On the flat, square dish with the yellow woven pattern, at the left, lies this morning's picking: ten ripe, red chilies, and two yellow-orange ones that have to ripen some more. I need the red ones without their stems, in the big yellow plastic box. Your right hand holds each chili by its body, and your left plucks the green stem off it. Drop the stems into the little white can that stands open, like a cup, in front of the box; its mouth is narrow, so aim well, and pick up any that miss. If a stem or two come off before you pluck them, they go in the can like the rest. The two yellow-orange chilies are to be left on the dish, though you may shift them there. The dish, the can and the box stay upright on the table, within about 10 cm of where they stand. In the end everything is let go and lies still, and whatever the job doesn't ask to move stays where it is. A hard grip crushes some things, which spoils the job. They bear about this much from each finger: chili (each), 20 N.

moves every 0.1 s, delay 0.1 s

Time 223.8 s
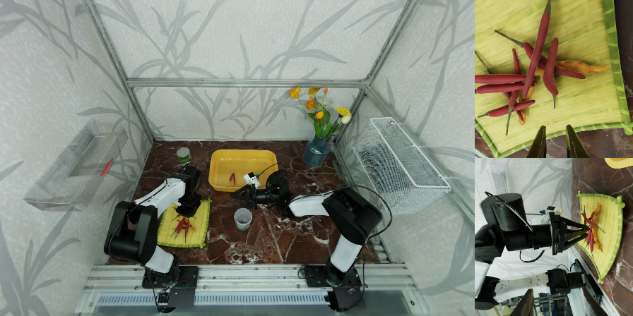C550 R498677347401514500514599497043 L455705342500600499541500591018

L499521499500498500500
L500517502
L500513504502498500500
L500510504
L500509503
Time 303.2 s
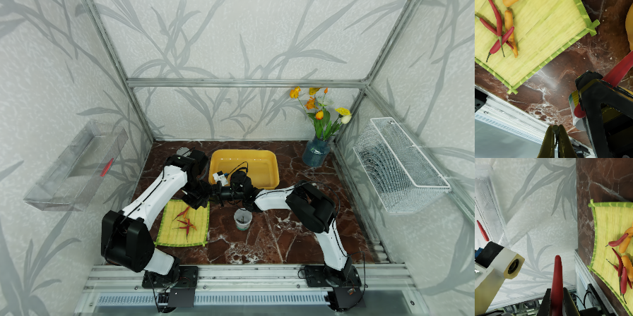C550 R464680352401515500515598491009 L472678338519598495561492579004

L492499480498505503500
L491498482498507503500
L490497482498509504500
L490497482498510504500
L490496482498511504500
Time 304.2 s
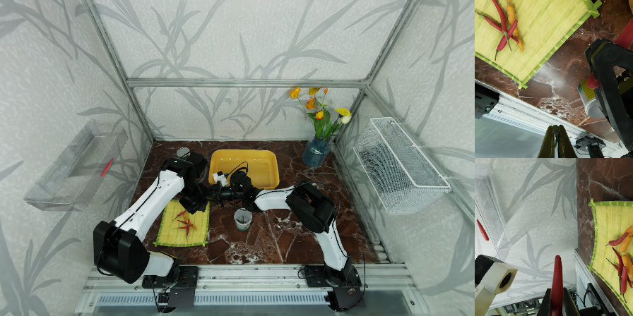C550 R464680352401515500515598491009 L471676333520598494571490570004

L492498492499501503500
L492499492499501503500
L493499493499501503500
L494500495499501503500
L496502497
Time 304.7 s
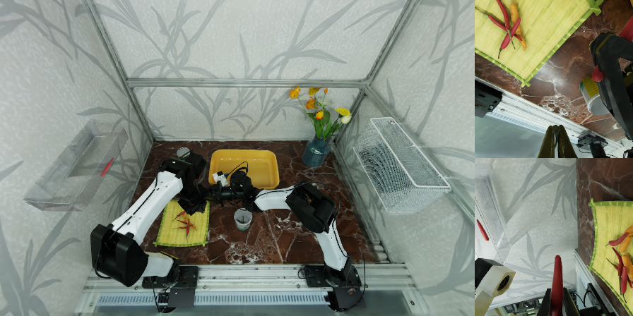C550 R464680352401515500515598491009 L471675331520598494572490569004

L496502500
L498502501
L498502501
hold
hold
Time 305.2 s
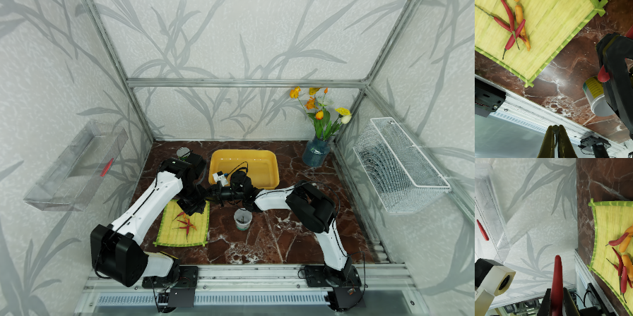C550 R464680352401515500515598491009 L470675331518598493572492569004

hold
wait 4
R506500513503501495500
R512500526505501488500
R519499536505501485500 L508501502500498501500
R524492544506501486500 L515501504500497502500
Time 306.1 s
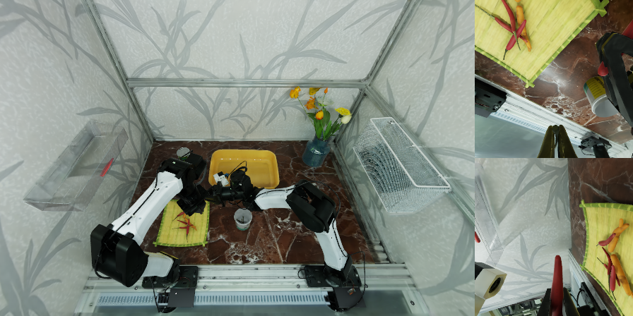C550 R465683354402521500521597492009 L470675331517598493572492569004

R528491542506500486500 L521501506501495503500
R521492525504499489500 L517499508502495502500
R522493521504498489500 L522497512504493502500
R526495522504498489500 L528498514505492502500
R530493527504498488500 L536501514505492502500
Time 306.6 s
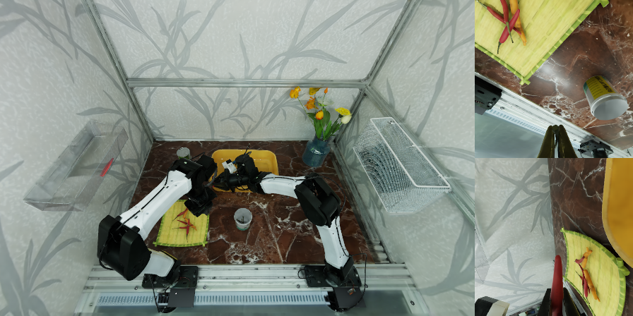C550 R474684369407536504536593496009 L476677330513599491572497570004

R524491523504499491500 L528500513504493501500
R527496523504499490500 L527502513504492501500
R529504521503498488500 L529503513505491501500
R532506524503498487500 L535506513505491502500
R526506519502499490500 L529504511504493501500
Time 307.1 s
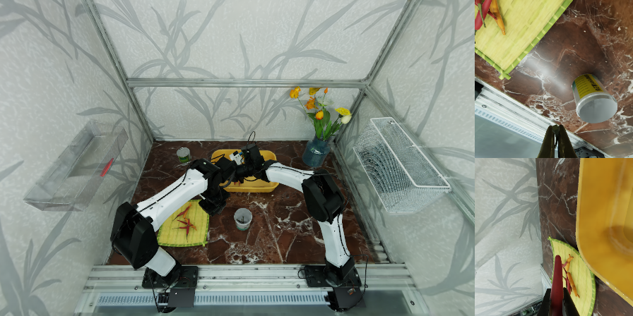C550 R484683379412547506547588502009 L487680332509599492569499572004

R530518519500500488500 L528505512504492501500
R531527518499500486500 L528507511504492501500
R534528523501500484500 L533511511505492502500
R526522517501499487500 L528508509504493501500
R529525517501500487500 L526508509504492500500
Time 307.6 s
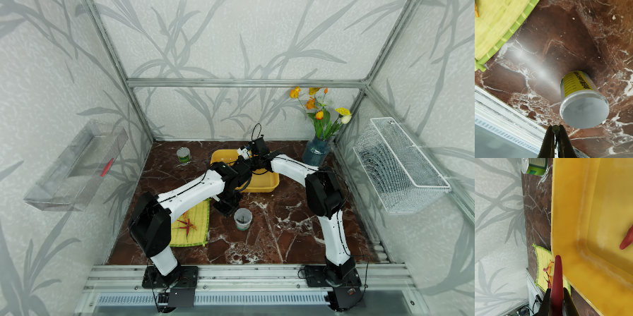C550 R495686388418557508557582505009 L498686333504600494566502575004

R529530516501500486500 L526508510505492500500
R532535519501500485500 L529511509505492501500
R525529514501500488500 L524508507504494501500
R523530511501501488500 L519506508504494501500
R518529508501501488500 L515502508504493501500
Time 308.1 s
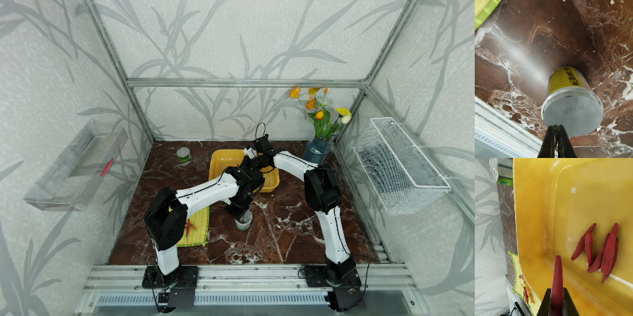C550 R504695394426567511568573508009 L506692334501600496562503579004

R516531507501501488500 L515502508504494501500
R514532505500501489500 L514503505503495501500
R513526505500501490500 L511502505503495500500
R511522504500501490500 L509499505502496500500
R509520502500501490500 L507497505502497499500
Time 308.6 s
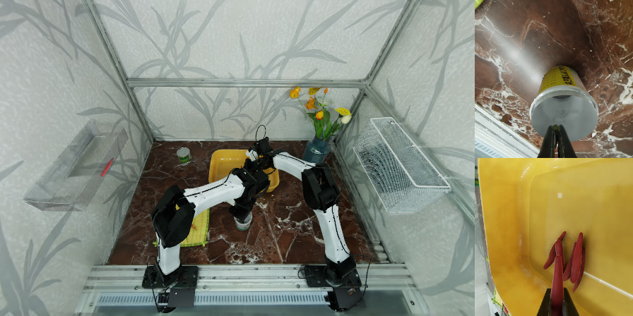C550 R508703396434574514575565510009 L509694335499600497558503581004

R508519501500501491500 L506497505502498499500
R506517501500501491500 L505497504
R504517499500501491500 L505497504
R503518498499500491500 L505497503
R502517497499500492500 L503499501
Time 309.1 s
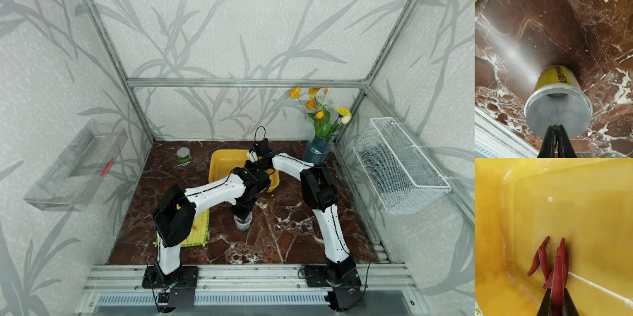C550 R511707397440578517580559511009 L510693336500600499557501582004

R503514498498500494517 L501500500500499500514
R502509499498500495517 L500500500500499500508
R502507499498500496511
R501506499498500497500
R501506498498500497500
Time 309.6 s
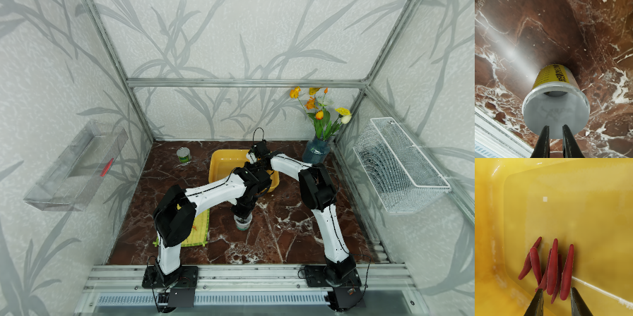C550 R511710397443581518582555512025 L511693336500600499556501583012

R501506498498500498500
R501505498498500498500
R500503498
hold
hold
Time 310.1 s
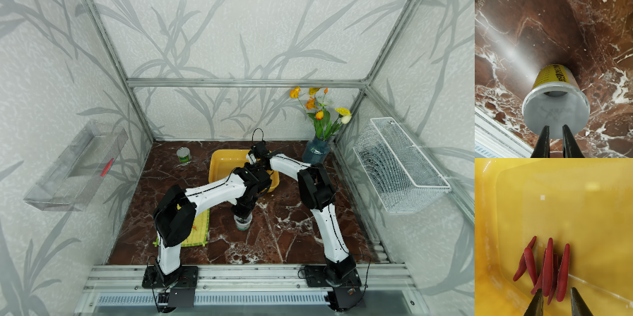C550 R511711397445582516584554511025 L511693336500600499556501583012

hold
hold
R501486498498500507518 L488499499499500499500
R502472496497499514518 L476498498499500498500
R501459489496498518510 L464498496498500497500
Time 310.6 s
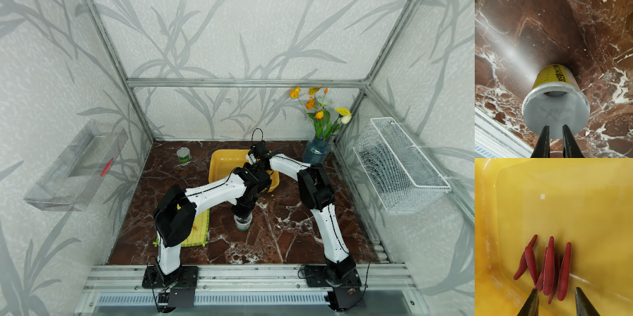C550 R511711396444582515583555511038 L510694336500600499556501583012

R501448482496499520500 L458495495498500496500
R499436480498499521500 L459494495498501495500
R495444487500499517500 L474496494498502496500
R493450482500499517500 L474498493498503496500
R492458474498499517500 L471500492497503496500
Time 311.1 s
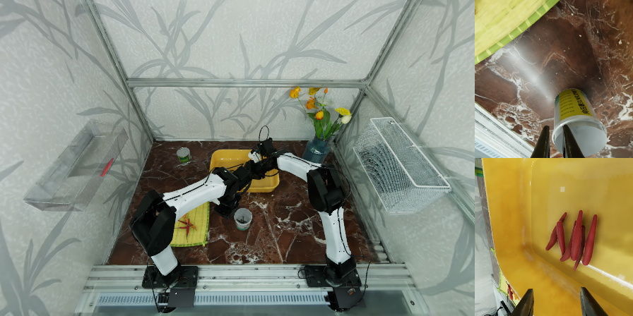C550 R511699391431571510572569509043 L495692336501600499553500585012

R493459465496499518500 L462501490497502496500
R492460475499500516500 L472499493498502496500
R487458474500499517500 L474499492498503496500
R485461469500499518500 L472501491497503496500
R486463459499498519500 L463503489497503496500
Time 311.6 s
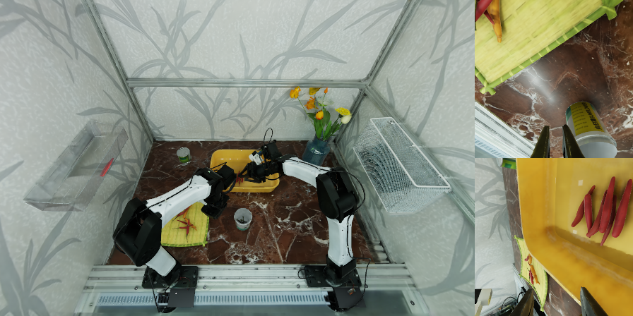C550 R509691380421561507561579505043 L483692335504600498552500585012

R488467469500498516500 L472502491497503496500
R487465471501499518500 L474502490497504496500
R486466470501499519500 L472504490497504496500
R487468459499499520500 L463506487496503496500
R488468470501498517500 L473504489497503497500
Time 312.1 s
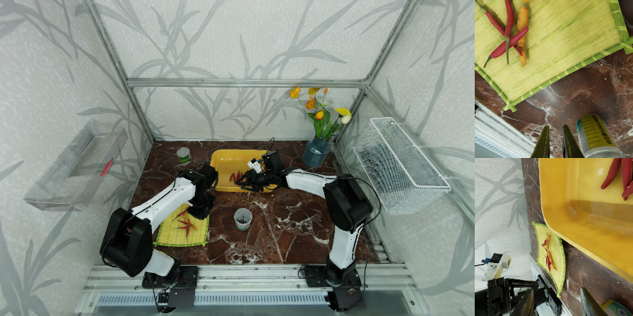C550 R505687366413549504549587501043 L470693335507600496551500586012

R488467474502498518500 L477505488497505497500
R490469478502499518500 L480507488497505497500
R492475473501499517500 L478508488497504496500
R492474474501499515500 L481506490497503496500
R494472481503499514500 L487505490498504496500
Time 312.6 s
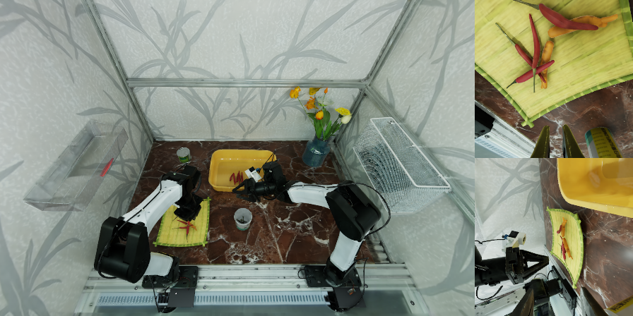C550 R501684355407537501536593497043 L459695334508600495550501587012

R496472485503499514500 L490505490498504496500
R498475487503499514500 L492505490498503496500
R499478486502499514500 L494505491498503497500
R499479486502498513500 L495505492498502497500
R499480486502498513500 L495505492498502496500
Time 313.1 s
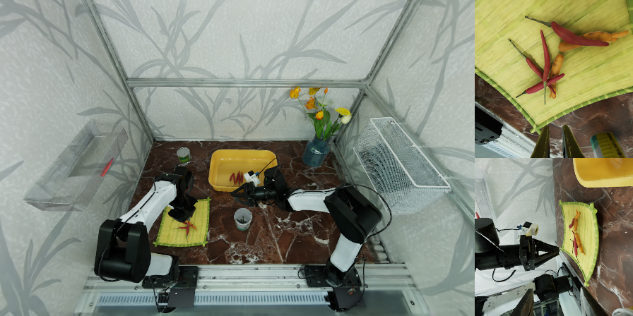C550 R499682351403526502526596496043 L454696333509599494551501586012

R499482486502498512500 L494505492498501496500
R500486487501498510500 L496505493499502496500
R500489490501498508500 L500504493499502497500
R501491493501499506500 L502503494499502497500
R502495494501499504500 L503502494499501497500
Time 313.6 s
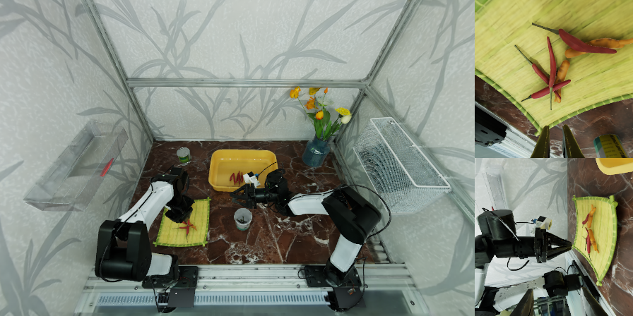C550 R498678348401517501516599497043 L451697332510599492551501586012

R503497494 L503502494499501497500
R503498494 L502503494
R503498495 L502502495
R501497497 L501501498
R501496499
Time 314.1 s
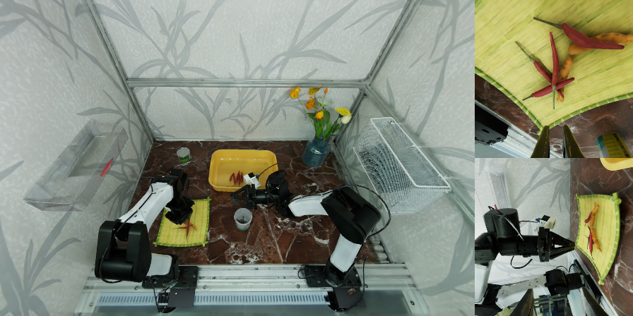C550 R498678347401515501515599497043 L452698331512599491552501585012

R500497499
R501498500
hold
hold
hold
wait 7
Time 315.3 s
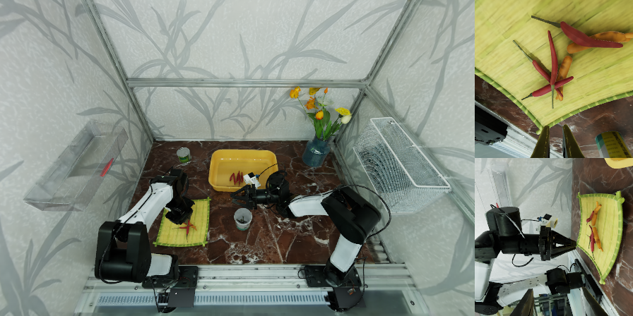C550 R498677347401514500514599498043 L452698331513599491552501585012

hold
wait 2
L501507498501500501500
L502514495501501502500
L503518495
L503517500
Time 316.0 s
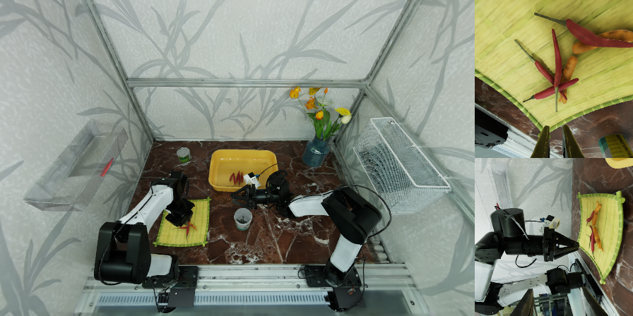C550 R498677347401514500514599498043 L452700329513599491553501585012

L502515504503500502500
L501513504503500502500
L501511503502500502500
L500510503502500503500
L500510503502500503500
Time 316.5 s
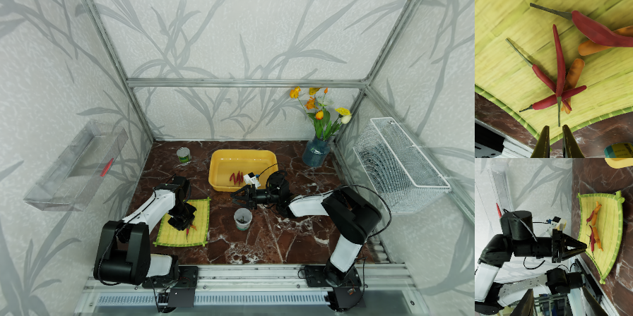C550 R498677347401514500514599498043 L453706328513599492553500585012

L500511502501501504500
L499510502501500504500
L499507503501500503500
L498505502
L498504502
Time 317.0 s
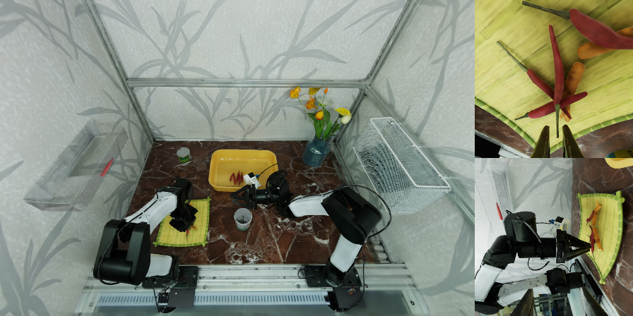C550 R498677347401514500514599498043 L454708329511599494554499584012

L498503501
L498503500
L498503500
L499503500
hold
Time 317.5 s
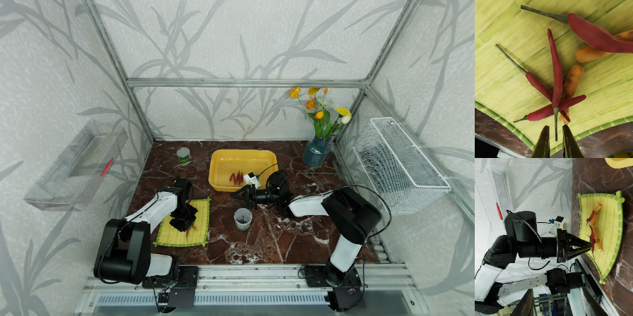C550 R498677347401514500514599498043 L453709329510599495553499585012

hold
hold
hold
L500500500500500500495
L500500499500500500495
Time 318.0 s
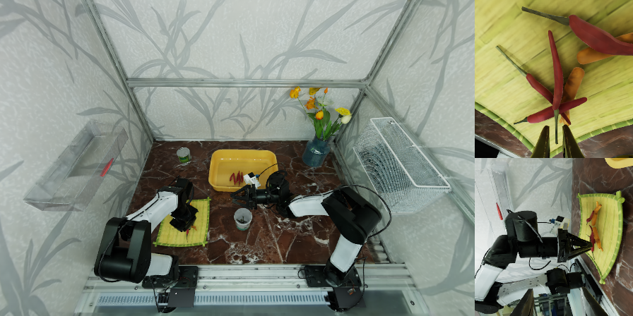C550 R498677347401514500514599498043 L453709329509599494553500585010

L500500500500500500495
L500500500500500500495
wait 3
L500499500500500500508
L500495500
L501491500
L501475500
L501460501
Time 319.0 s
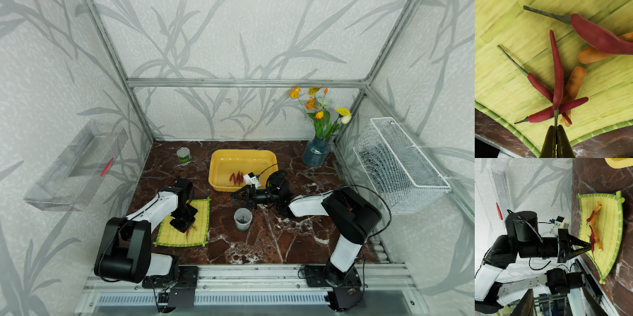C550 R498677347401514500514599498043 L453709329509599494553501585002

L502455504504507500500
L503460502506514500500
L505468497505520501500
L506471499506523501500
L508471504508524501500
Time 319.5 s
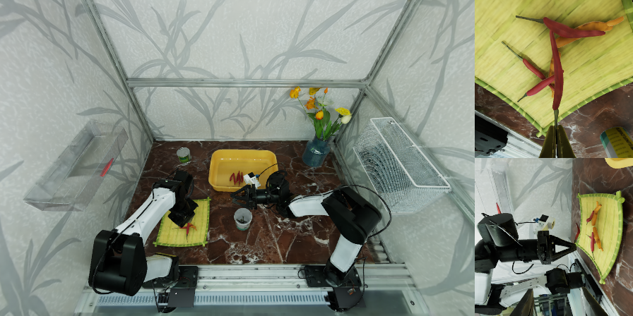C550 R498677347401514500514599498043 L455696331509600499563495578002

L509471507510524501500
L511472509511525501500
L512473511511525501500
L514474512511525501500
L515475514512524501500
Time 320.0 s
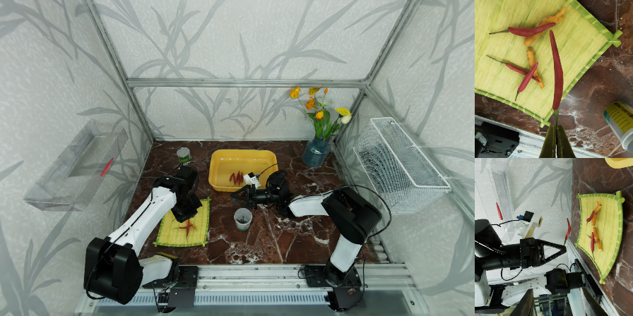C550 R498677347401514500514599498043 L460688333509599508582489556002

L517476515512524501500
L517477517513524501500
L516480517512522500500
L513484516511519500500
L511487515509515500500
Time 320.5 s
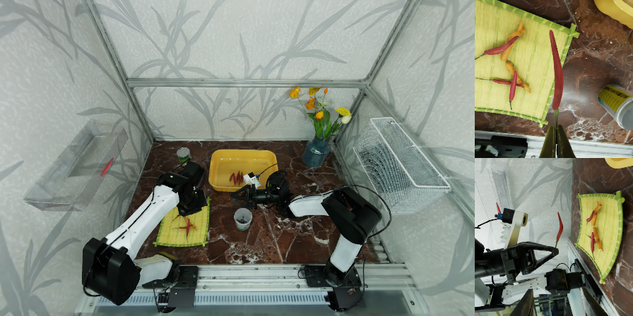C550 R498677347401514500514599498043 L465682336511598515594485530002

L510487515509514499500
L509488514508510499500
L509488514510513498500
L511488514511516498500
L510487514511516498500
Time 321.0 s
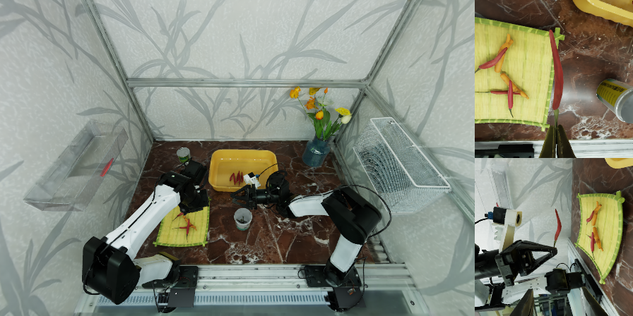C550 R498677347401514500514599498043 L468681338512598518598485515002

L509488511510512498500
L507489509508508498500
L506489508507505497500
L505490508506503497500
L504490507505503497500
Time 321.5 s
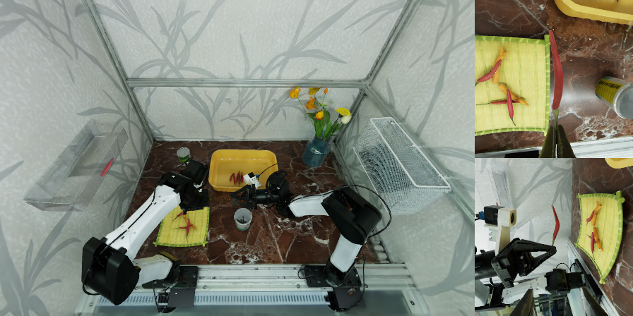C550 R498677347401514500514599498043 L469680340513597521599485505002

L504491507505502497500
L504491506504502498500
L504493505503501498500
L503494504502501498500
L502497502
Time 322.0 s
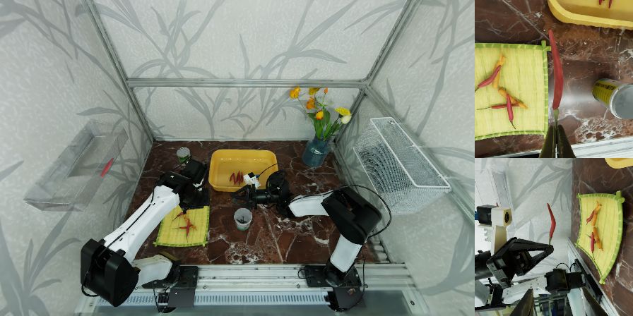C550 R498677347401514500514599498043 L470679341515596524599484502002

L501498501
hold
hold
hold
hold
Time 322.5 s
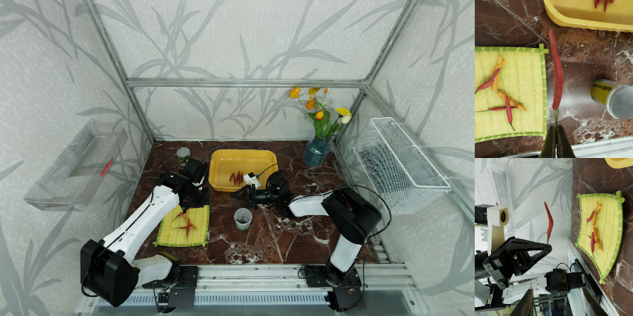C550 R498677347401514500514599498043 L470678342516595525599483501002

hold
R487499506496500500500
R475499512492501500500
R461500515489501500500
R453505514488501499500
R452511512486502498500
R467511510489503497500
R467512509489503497500
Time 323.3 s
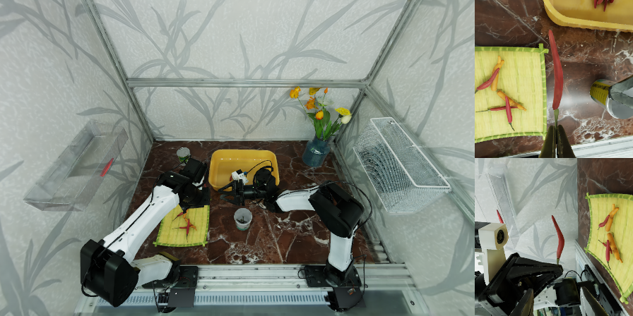C550 R484675350401512498512599490043 L470678342516595525599483501002

R463512508488503498500
R459512507488503498500
R461514504486503498500
R465514504485503497500
R475512505488503498500
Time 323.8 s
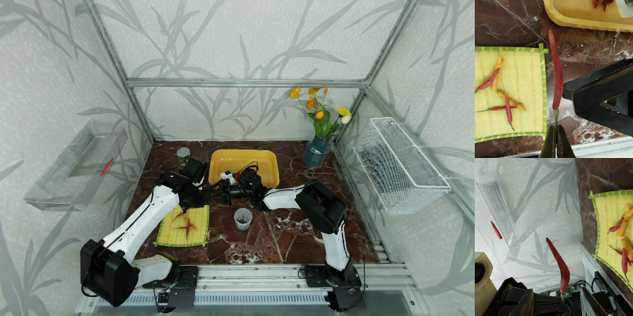C550 R471676352401512498512597479043 L470678342516595525599483501002

R485512504491502498500
R493512503494502498500
R494511503496502498500
R494511503496501498463
R494511502497501498463
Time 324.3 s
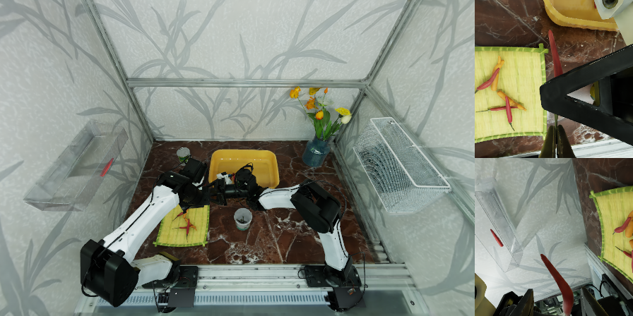C550 R468677352401513499512595473034 L470678342516595525599483501002

R495509501497500498482
R496500501 L500502498
R498500502 L502502498
L502502498
L502502497498493497500
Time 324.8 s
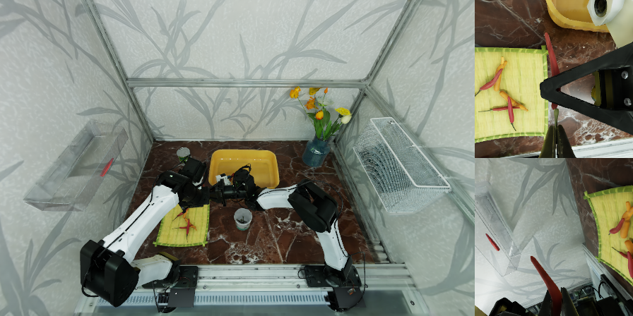C550 R466679353401514499514594470008 L469677342515595526599484502002

L502501495497485495500
L502501495493464489500
L502501495490446484500
L502502495488432481500
L501502496486425479500
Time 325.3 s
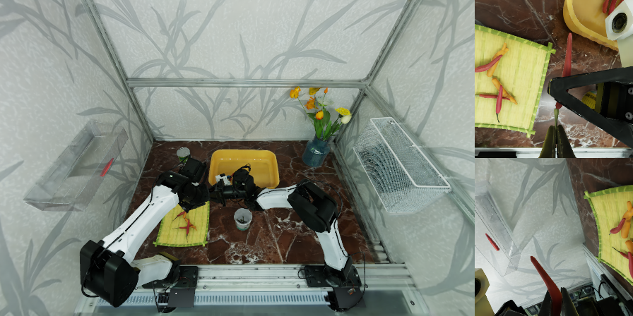C550 R466679352401514499514594470008 L470677342516595526590475535002

L499502489489443485500
L497501481492463491500
L496500476496484497500
R501499499 L495500476498495501500
R501499498 L494501479498500503500
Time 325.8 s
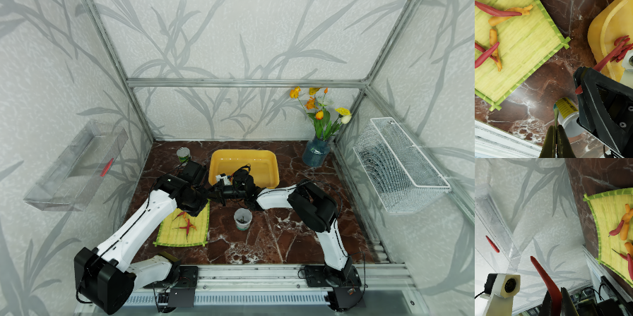C550 R466680353401515500514594470008 L471675338519594527556467576002

R500499498 L493501483499503505500
R500499498 L492501486499505506500
L491500488500506506500
L491499489501507507500
L492498490501508507500
